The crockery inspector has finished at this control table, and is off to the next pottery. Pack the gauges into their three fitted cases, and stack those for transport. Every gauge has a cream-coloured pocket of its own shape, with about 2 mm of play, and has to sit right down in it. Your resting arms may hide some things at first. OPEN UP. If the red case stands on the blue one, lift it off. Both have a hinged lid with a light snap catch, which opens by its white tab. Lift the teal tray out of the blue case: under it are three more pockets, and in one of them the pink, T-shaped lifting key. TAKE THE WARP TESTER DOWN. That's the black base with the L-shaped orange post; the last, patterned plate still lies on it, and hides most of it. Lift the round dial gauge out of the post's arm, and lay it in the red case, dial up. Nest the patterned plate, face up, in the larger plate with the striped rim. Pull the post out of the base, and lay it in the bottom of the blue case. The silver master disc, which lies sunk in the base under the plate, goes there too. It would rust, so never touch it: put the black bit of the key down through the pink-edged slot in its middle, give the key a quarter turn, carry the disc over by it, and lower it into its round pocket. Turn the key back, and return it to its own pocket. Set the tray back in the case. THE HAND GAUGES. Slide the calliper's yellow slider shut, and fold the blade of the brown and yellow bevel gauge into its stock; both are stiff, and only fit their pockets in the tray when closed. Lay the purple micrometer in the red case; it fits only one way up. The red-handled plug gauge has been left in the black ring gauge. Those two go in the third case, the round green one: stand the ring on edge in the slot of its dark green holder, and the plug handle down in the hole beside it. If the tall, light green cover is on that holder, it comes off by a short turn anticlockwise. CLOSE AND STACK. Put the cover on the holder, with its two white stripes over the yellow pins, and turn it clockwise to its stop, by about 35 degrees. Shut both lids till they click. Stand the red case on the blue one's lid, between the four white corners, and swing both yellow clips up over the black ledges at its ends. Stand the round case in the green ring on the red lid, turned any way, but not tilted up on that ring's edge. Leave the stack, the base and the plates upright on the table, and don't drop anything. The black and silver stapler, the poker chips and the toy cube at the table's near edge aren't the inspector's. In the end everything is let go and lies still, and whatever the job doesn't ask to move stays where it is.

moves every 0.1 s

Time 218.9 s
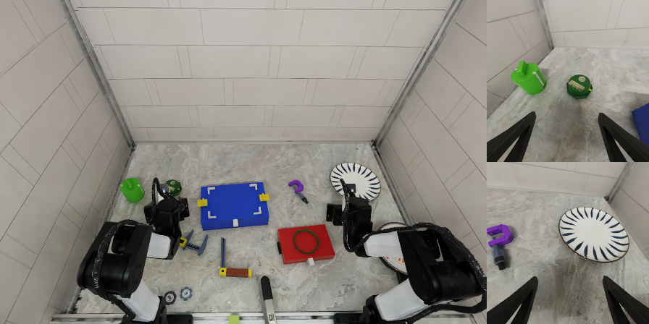C549 R595710377515554583599487490091 L432705378465540585594512533091

R497497496499500501460 L505498498498501499460
R494494492498499501460 L510496496497503498460
R490491482496499502463 L520494490492506496460
R486487473494498503483 L528491486489508495460
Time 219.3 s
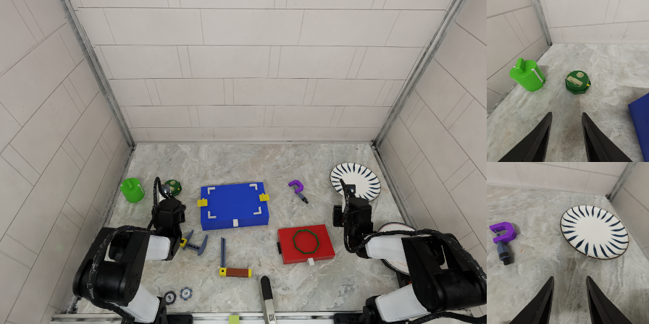C549 R593709375514556582599487492040 L434705375468544583595514530034

R483492463492499503491 L535494482486509493460
R484499456491501502500 L538498481484509493476
R484507451489502502500 L538503477483508492494
R491510461490503501500 L528505481485506494500
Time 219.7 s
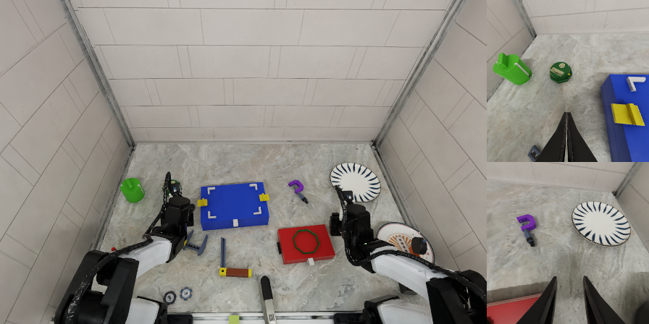C549 R586705363509560580599489497036 L446703370479556580598511518000

R492508463491504501500 L529501482487506494500
R491506461492504501500 L534496484489507493500
R487504455493502501500 L543490484490509491500
R488503454494503502500 L546488484491509490500
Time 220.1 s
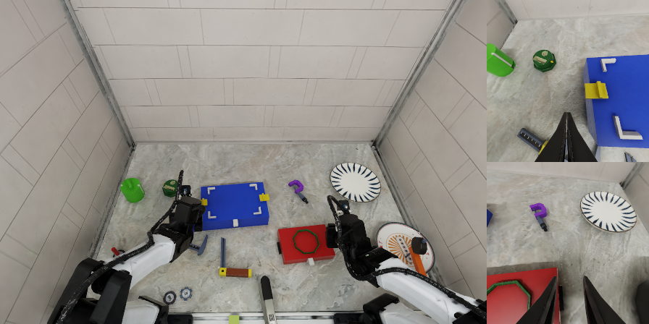C549 R581705354507563577600491499036 L455703365487565575599509510000

R490506454494505501500 L545489484490509490500
R491509455494506501500 L544492482489509491500
R490508461495504501500 L541491486491508492500
R489504468498503502500 L539490490494508492500
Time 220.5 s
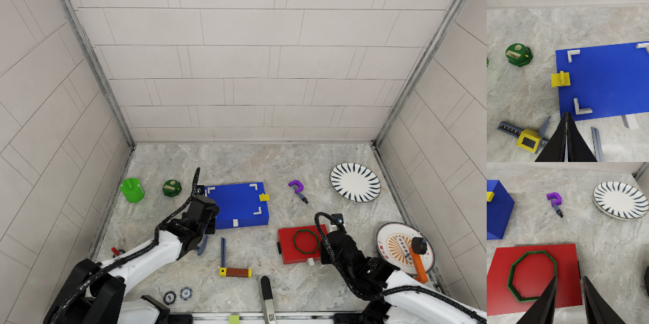C549 R571705340500567575600495505036 L470700360502573569600501497000

R491504471498503502500 L537492490493508493500
R492503471499504502500 L536496489492508493500
R494504472498506503500 L539499484489508493500
R495504473499507504500 L542501481487509492500
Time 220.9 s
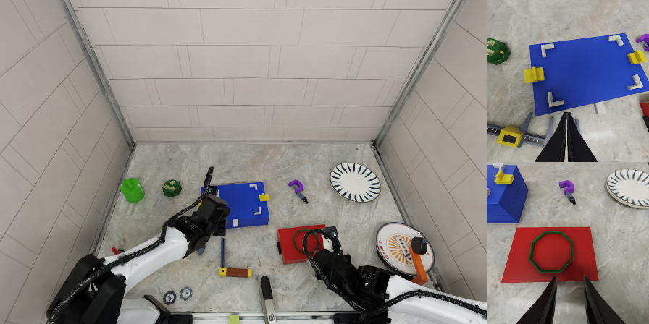C549 R565707330495569572600498509036 L481700357512577563599494488000

R495504475499508504500 L544502478485510492500
R492505479500505503500 L545502478485510491500
R490506483500502502500 L546502478485510491500
R488506486500499501500 L547501478486511491500
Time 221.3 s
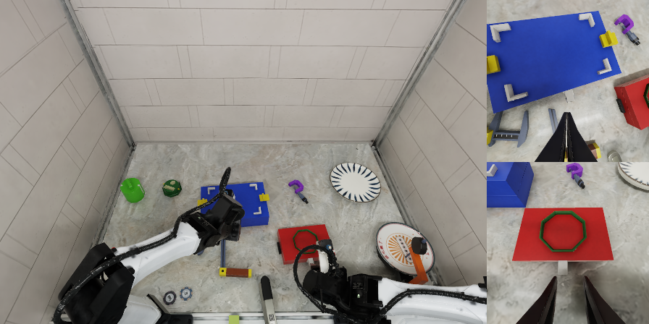C549 R560712321493572569599499512036 L494701351524583550597485479000

R492502492 L535499484489508493500
R496498498 L536500484490508493500
R499494503503503502500 L538500483489509493500
R499493504503502502500 L546501481488511492500
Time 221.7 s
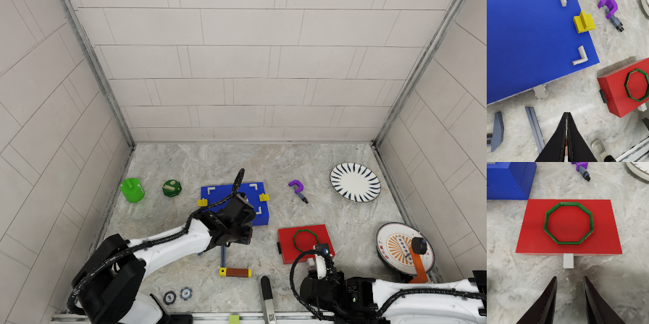C549 R559714319492573568599500513036 L505703346532586539593478472000

R500493503503502501500 L535499485490508493500
R500494503503501501500 L535501484490508493500
R500494503503501500500 L537503483490509493500
R500495502 L545505481488511492500
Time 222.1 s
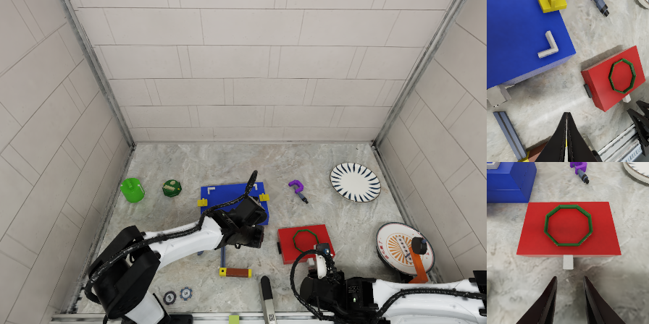C549 R559713320492572569599500512036 L515705342539588528589471466000

R500496502 L535502485491509493500
R500497501 L533502488492508492500
L531501491494508492500
L533503492494508492500
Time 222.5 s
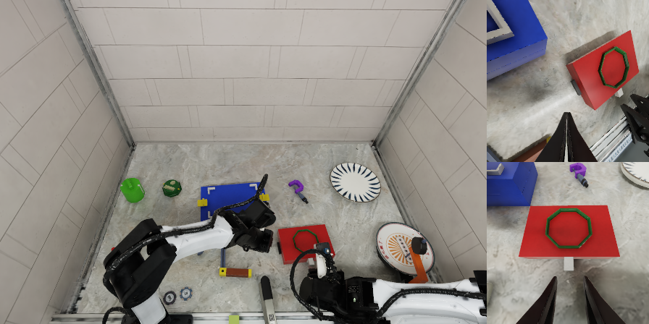C549 R559712320492571570599500511036 L522709338544588517586465462000

L529502493495507493500
L523502494496506494500
L519501496496505494500
L516502498497505495500
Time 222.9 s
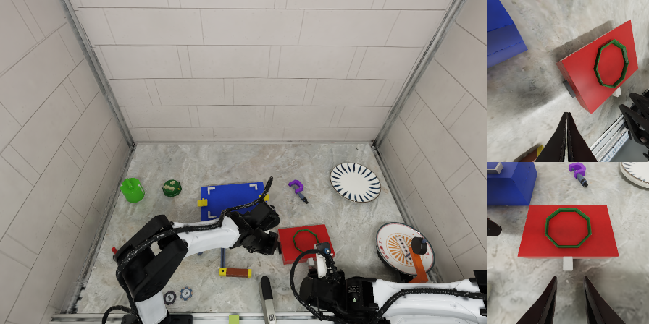C549 R559712320492571570599500511036 L526712336547588512583461461000

L515502498497504496500
L514502499498504496500
L514501499498504496500
L513502499498505496500
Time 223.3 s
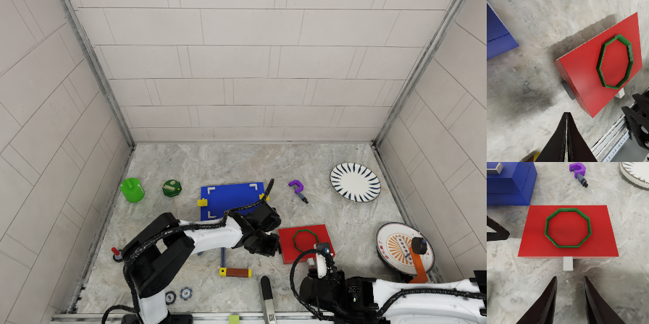C549 R559712320492571570599500511036 L528715336547588509583459461000

L512501499499505497500
L512498500499504497500
L511495501500503497500
L511493500500503496500
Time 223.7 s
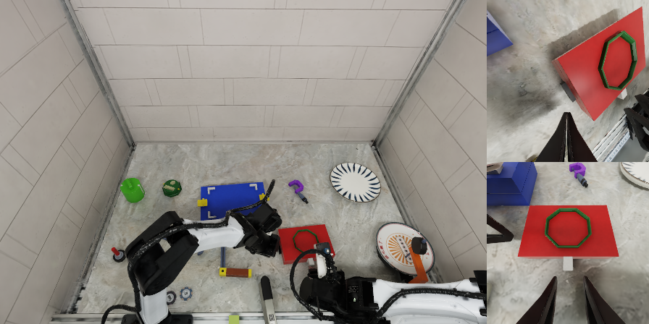C549 R559712320492571570599500511036 L528716336548588507582459460000

L509494500500503497500
L509495499500503497500
L508496499500503498500
L505498499
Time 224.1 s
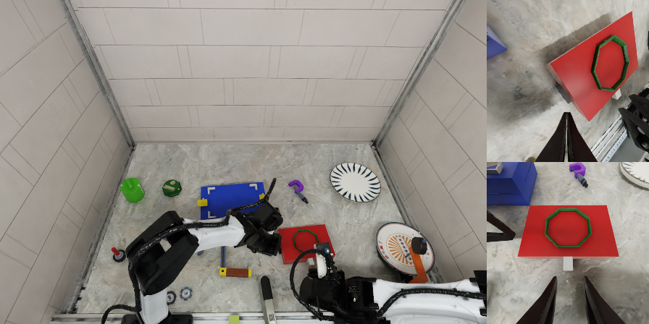C549 R559712320492571570599500511036 L530715336550587507580457459000

L502500498
hold
hold
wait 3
R494502506500499502500 L502504502500499500500
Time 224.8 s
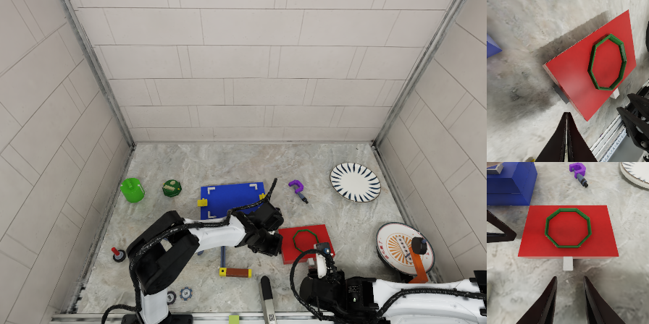C549 R559712320492571570599500512036 L531715336550586506580457458000

R489504511501498503500 L504508504
R486506514501497504500 L505510505501498499500
R487508509500496503500 L505506505
R494512505499497501500 L505503504
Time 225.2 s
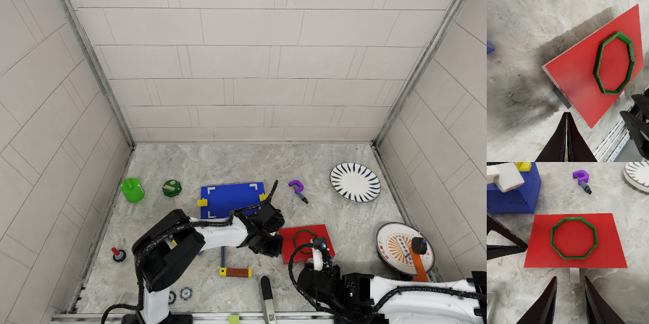C549 R556711325489569572599502512036 L532717336550586506580457458000

R500515502498498499500 L504504503501498499500
R505517502497500498500 L503507502
R506517502497500498500 L501509501
R505516501497500498500 L501507502499498501500
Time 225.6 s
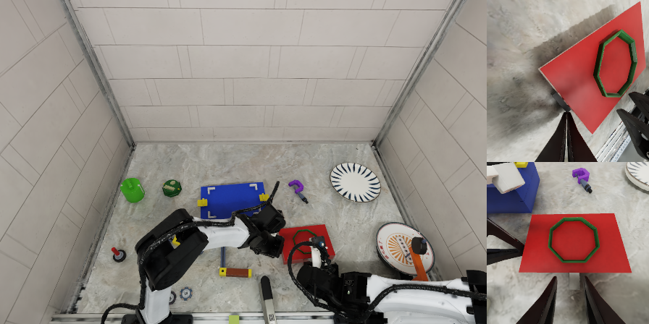C549 R556713326491569571599501511036 L533719336550586506579457457000

R506517501497500498500 L502506502
R505516500 L502505502
R505514499 L502502502
R503511497 L502500503
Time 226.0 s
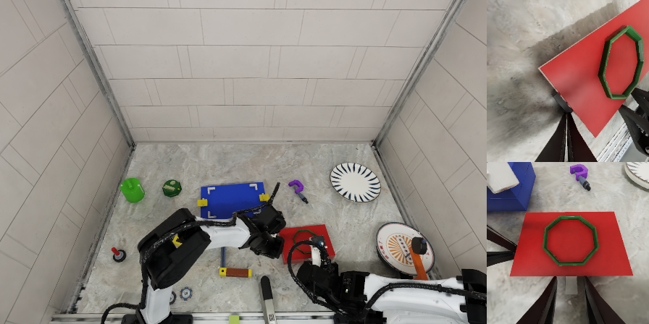C549 R557715327492570571599500511036 L533721336549587505580457457000

R502510497 L502500503
R503510496 L502500503
R503510496 L502500503
R503508497 L502500503
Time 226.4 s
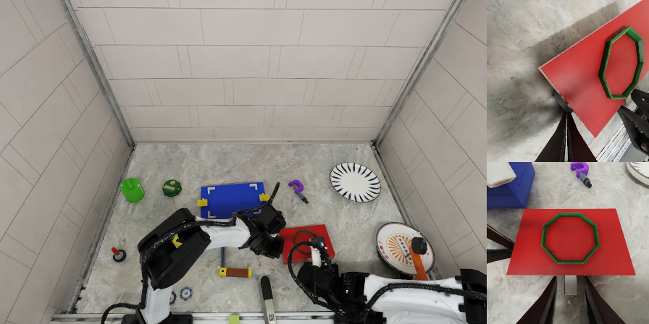C549 R558717327492571570599500512036 L533720336549587505580457458000

R501505498 L502500503
L502500502
L501501502
L501501502
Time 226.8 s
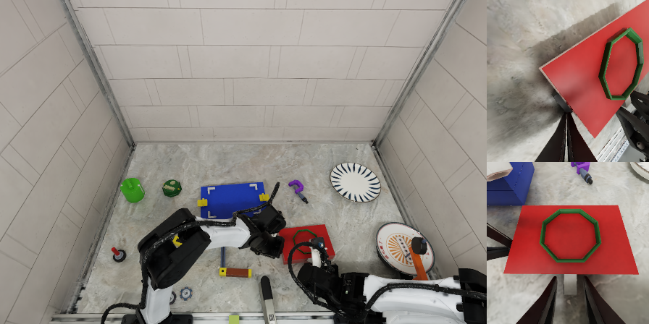C549 R557717326492571570599500512036 L533720336549587505580457459000

L501501502
R501500500500501500474 L502502502
R501500500500501500474 L502503503
R501500500500501500487 L502503502
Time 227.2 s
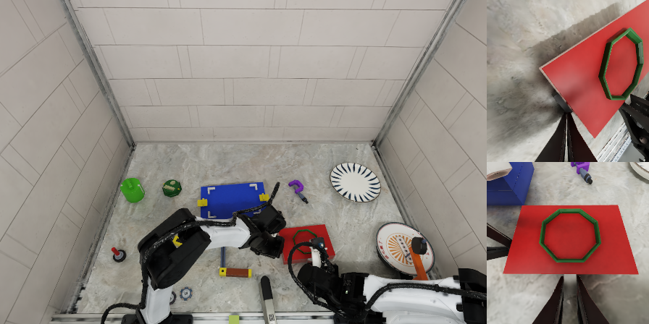C549 R558717326492571570599500512016 L533720336549587505580457459000

R500500500500501500494 L501504502
R502500496492499498494 L501503502
R505500492484498495494 L501504502
R505493491476497494490 L501504502
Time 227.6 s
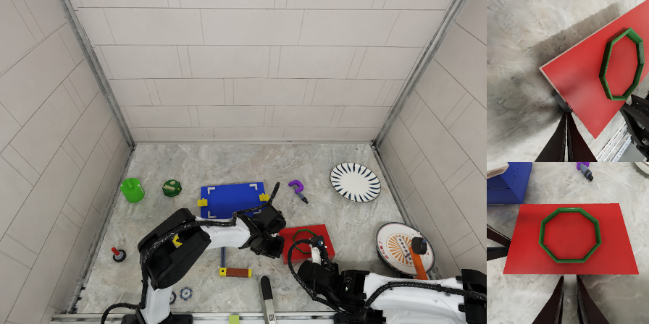C549 R558717326492576565599500511016 L533720336549587505580457459000

R505488490472496493490 L501504502
R504484492470496493509 L501504502
R504482493470496494500 L501503502
R504481493469496494500 L496498501501500501500
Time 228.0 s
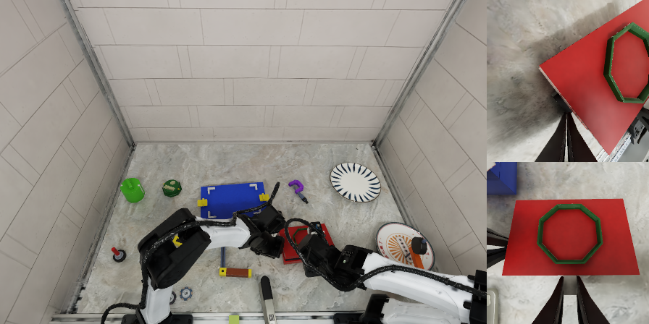C549 R558711327495590542599500511016 L533720336550587505580456459000

R504478493470495495500 L490493500
R503475496469495495500 L481488499
R503475497470496496500 L474485498501501501500
R503481495477496496500 L474485496
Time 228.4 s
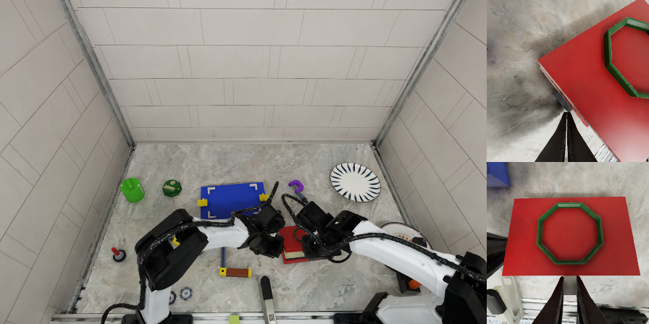C549 R557703330498599516599500511016 L532718336550586506580456459000

R502486497484497498500 L472488495
R502488499489497498500 L473493494
R500488503491498499500 L473496491498501502500
R500489503493499499500 L475496491498501502500
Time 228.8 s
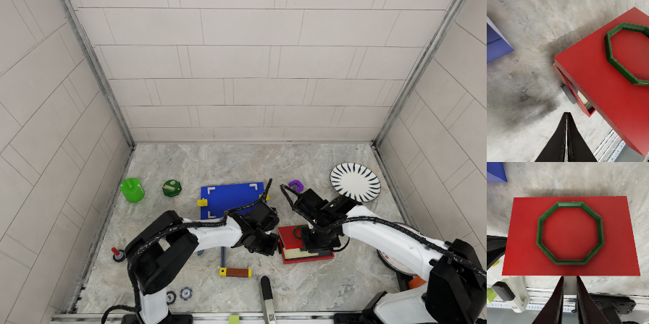C549 R557701331499600505599500511016 L528716337550586508580457459000

R500490504495499499500 L478495491
R499490505496499500500 L480494492
R499490507496500500500 L480495492
R499490508 L479496492
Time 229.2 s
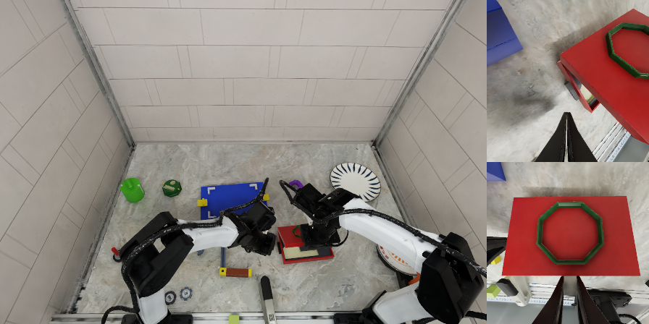C549 R557699332500600500599500511016 L526715337551586509580457458000

R498491508 L480496491498501501500
R499492507 L482497491497501501500
R499493506 L484497491497501501500
R499493506 L486497492498502501500
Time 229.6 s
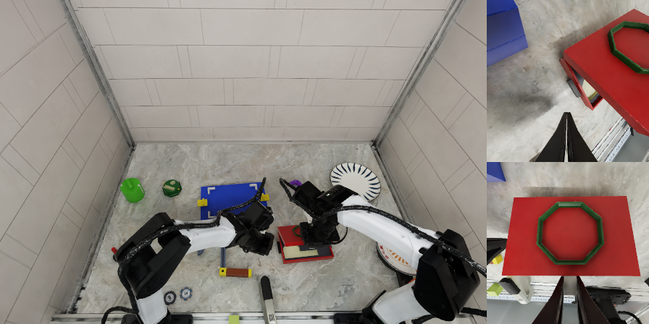C549 R557699332500600498599500510016 L524715337551586509580457459000

R499493506 L487497491498502502500
R499493506 L487497491498502502500
R499494506 L487498491498501501500
R500495504 L488498493
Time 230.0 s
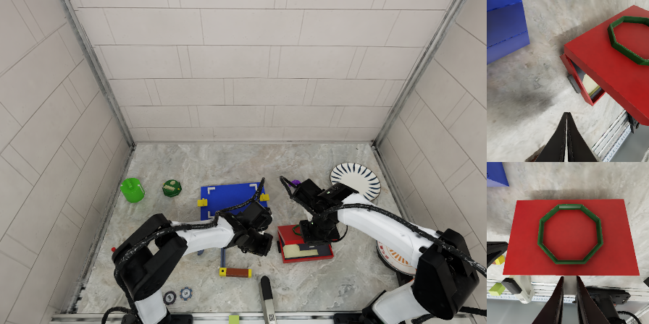C549 R557698334500600499600500510016 L523714336550586508580457458000

R500497502 L492500495
L496501497
L499501498
hold
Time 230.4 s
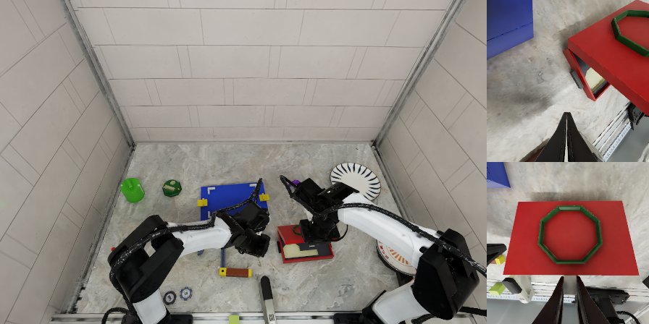C549 R557697334500600499599500511016 L521714335550586506580457459000

hold
hold
hold
R499499500500500500514
R499499500500500500512
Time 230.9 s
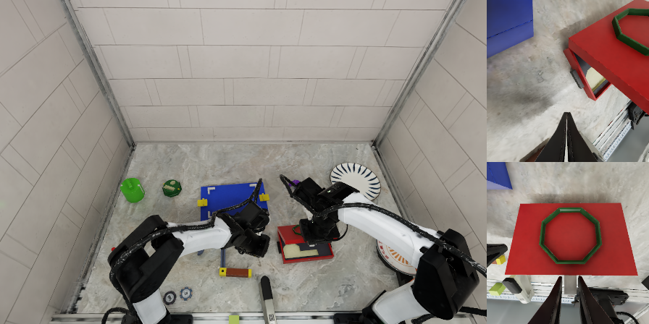C549 R556697335499600500599501511025 L521714335550587506580457459000

R500501498499500500506
R502503496
R502503495
R502503495
R500509496503502500500
R498514497509502501500
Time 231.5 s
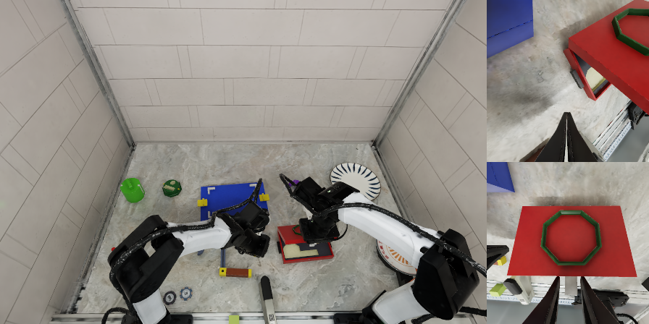C549 R556698335500600501599500511028 L521714335550587506580457459000

R498520499513502502500
R495519506517502504500
R497510513513501503500
R499501516508501501500
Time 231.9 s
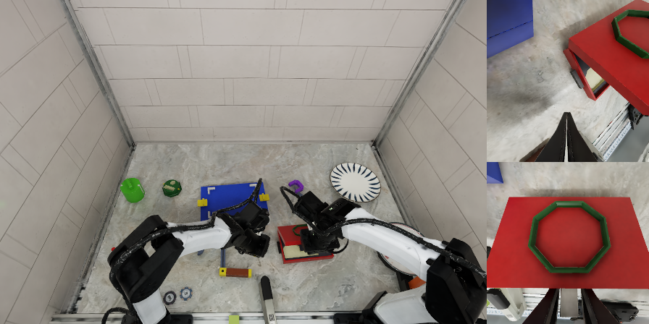C549 R557704332499600508599500512028 L521714335550587506580457459000

R498489523506500500500
R497482529505500500500
R496478538505500500500
R495479541505499500500
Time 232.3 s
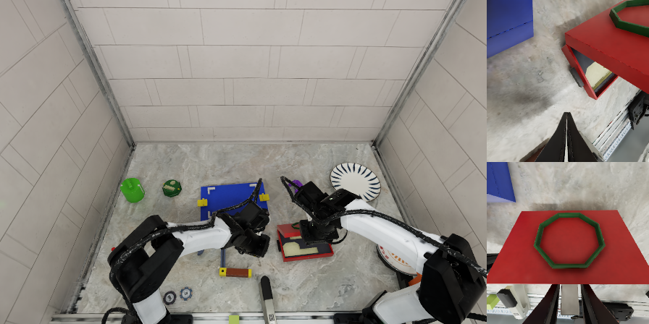C549 R556699339498599511599500511028 L521714335550587506580457459000

R495485541505499500500
R495490540504499500500
R497494527
R497496525
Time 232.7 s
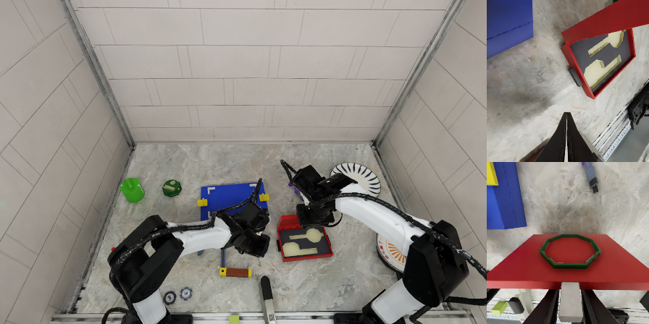C549 R555696350498599514599501511028 L521714335550586506580457459000

R497498523
R497498526502499500500
R498499520
R498499516
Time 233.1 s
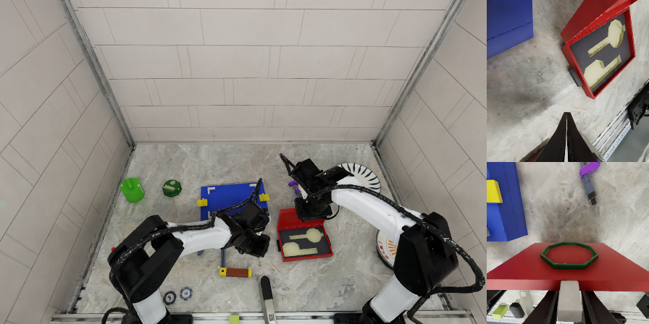C549 R554696355498599514599500512028 L521714335550586507580457458000

R497499516503500500500
R496500517
R497500517
R497500517
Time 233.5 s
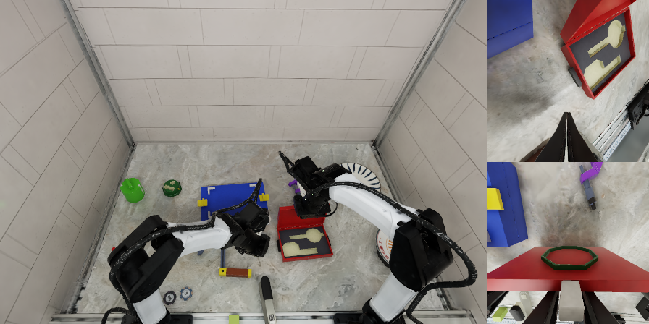C549 R554696358499599514599500512028 L521714335550586507580457459000

R497500518503501501500
R497500518503501501500
R497499515503501501500
R498499512
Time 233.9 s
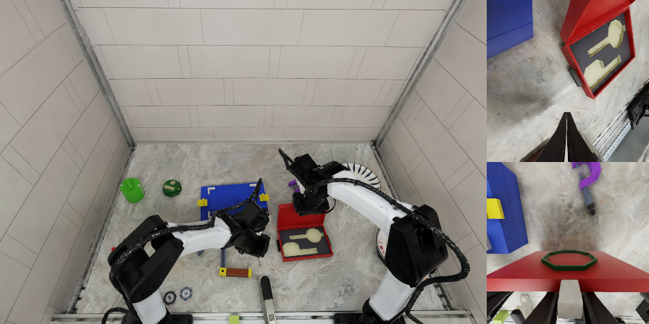C549 R554697360499599514599500511028 L521714335550586507580457459000

R498498509
R498498509
R498498509
R498498509
R498498508
R498499505
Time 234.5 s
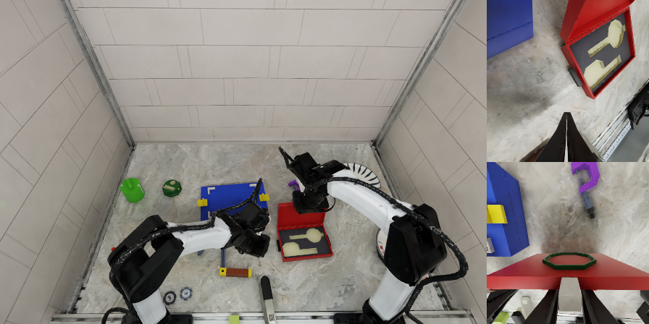C549 R554696362498599516599500511028 L521714335550586507580457459000

R499500503
hold
hold
hold
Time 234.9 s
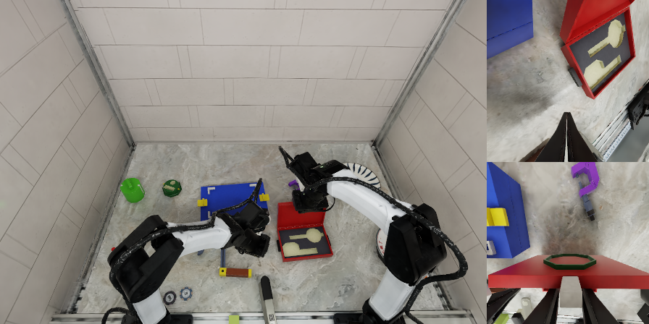C549 R553696363498599517599500511028 L521714335550586507580457459000

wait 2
R501496491 L494497505504494504500
R501492483499500499500 L488493509508488508500
R502481479 L482487513513483510540
R503470475500500500500 L478484514515480512540
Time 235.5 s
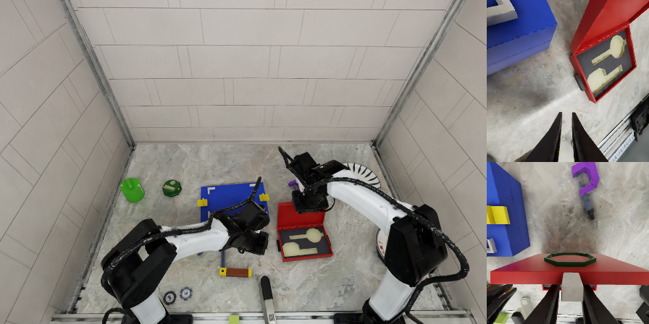C549 R553695361498599517599500511028 L519711338545587520586464464026

R503473477 L473486514516479513531
R503479483 L470489516516478514507
R503488487 L467492517516477514500
R503494489 L466493519517477514500
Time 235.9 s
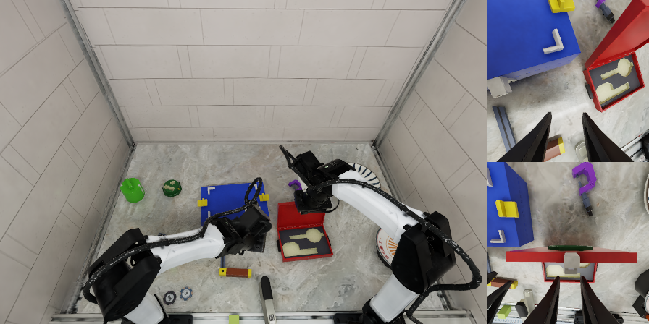C549 R554690359498598518599500512028 L513705342532585541594477476044

R502494490 L465495519517477514500
R502493490 L466496518517478513500
R501493492 L473497514514482511500
R501494494 L475497512512485509500
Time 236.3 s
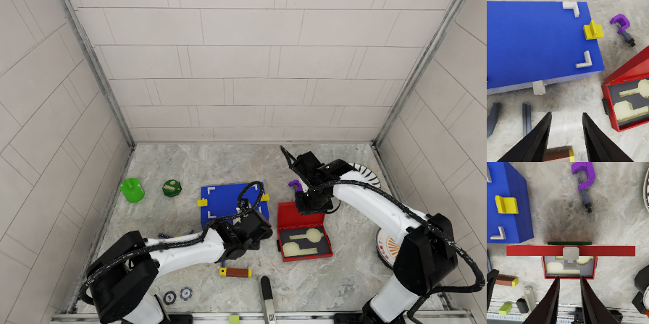C549 R554689357498599517599500511028 L505704347515581557599488492044

R501498497 L479496511511487508500
L480498510510488508500
L483497509509489507500
L486499506507492507500
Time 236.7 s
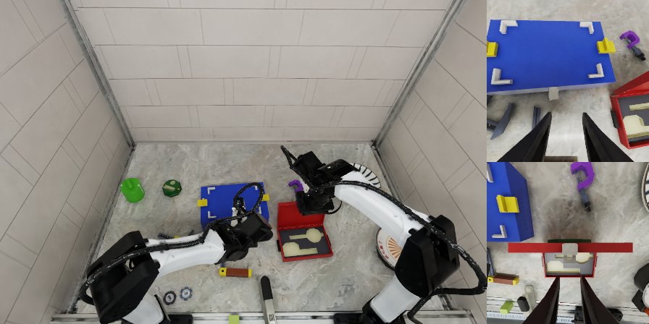C549 R554688357498599517599500511028 L501703349505576565600492501044

L487501505506492507500
L487503504506493508500
L486505505506492509500
L486507504504493509500
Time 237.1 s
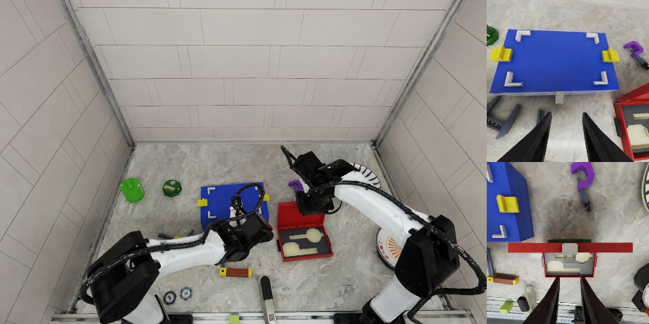C549 R554688357498599517599500511028 L499701351500572569600494507044

L489508502503495508500
L491507501502497507500
L493506500501498506500
L494507500501498506500
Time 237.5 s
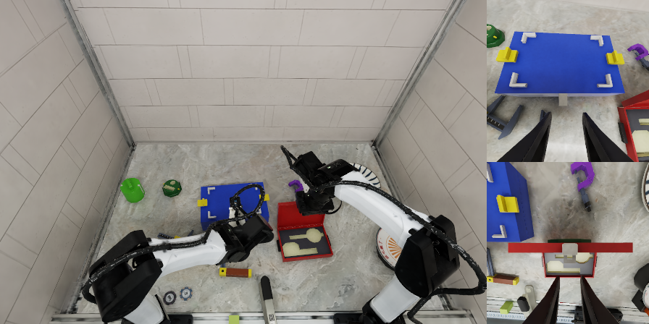C549 R554688357498599517599500511028 L498702351497571570599495509044

L494507499500498506500
L494507499500498506500
L495506499500499505500
L496503499500499504500
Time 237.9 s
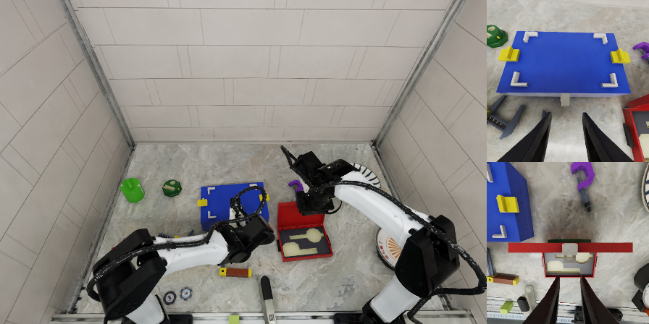C549 R554688357498599517599500511028 L497703351494571571599498510044

L497501500
L498501499
hold
hold
